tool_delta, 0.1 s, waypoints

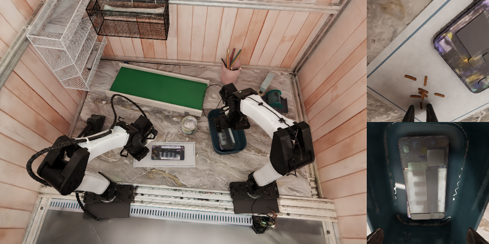R 206 845 404, 1 100 -1, 99 -1 14, 92. L -198 923 315, -1 100 0, 75 1 -67, 14. Camera 942, 0 89 46, 100 0 0

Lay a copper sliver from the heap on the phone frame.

R501500500501500500501 L498501508500502499499
